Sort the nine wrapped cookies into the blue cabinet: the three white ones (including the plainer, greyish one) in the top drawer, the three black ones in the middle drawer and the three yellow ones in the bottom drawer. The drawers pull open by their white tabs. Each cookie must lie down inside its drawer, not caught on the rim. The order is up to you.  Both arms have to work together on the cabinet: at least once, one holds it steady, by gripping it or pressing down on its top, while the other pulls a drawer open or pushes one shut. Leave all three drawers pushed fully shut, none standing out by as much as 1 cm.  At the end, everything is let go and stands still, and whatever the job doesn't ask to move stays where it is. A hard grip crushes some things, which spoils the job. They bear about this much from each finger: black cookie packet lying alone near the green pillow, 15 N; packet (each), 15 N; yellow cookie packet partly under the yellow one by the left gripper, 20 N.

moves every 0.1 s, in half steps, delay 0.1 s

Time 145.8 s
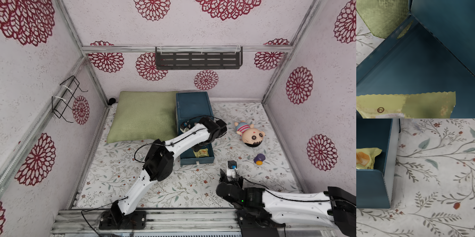C551 R558700331494546589600499508035 L519696365470588537566492574042

L512558519506502494500
L510560520507500492500
L505558521505500493500
L502560518504502495500
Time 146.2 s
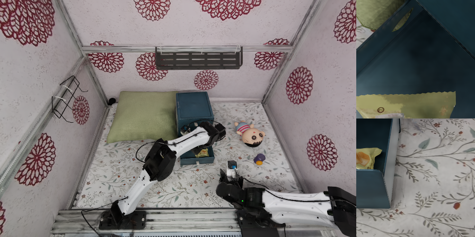C551 R558700331494546589600499508035 L519706365470588537566491574042

L497554514501502498500
L488556510497502501500
L488538510
L490526509
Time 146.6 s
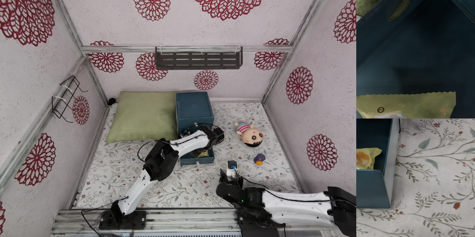C551 R558700331494546589600499508035 L518712365469588537567492574042

L495514509501500498514
L495510507501500498512
L494510506500500500507
L494510504
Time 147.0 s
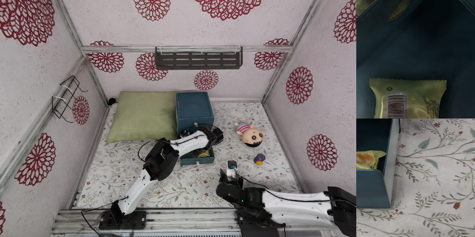C551 R558700331494546589600499508035 L518713366470588537567492574054

L494506504
L495506502
L490478492497500503500
L487450483494500506500
